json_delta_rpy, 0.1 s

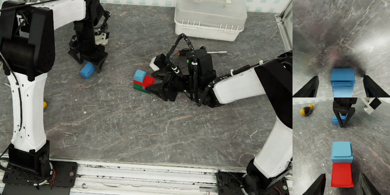R 303 0 54, 28 84 -46, 95 -32 -1, 55. L 385 229 19, -10 5 -99, -41 -91 -1, 73. Camera -130 15 700, 50 0 -87, 6 -100 3

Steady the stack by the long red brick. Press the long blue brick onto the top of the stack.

{"right": {"position": {"x": -0.1, "y": -0.9, "z": -0.4}, "rotation": {"roll": -0.4, "pitch": 0.0, "yaw": 0.4}, "grip": 0.17}, "left": {"grip": 0.36}}
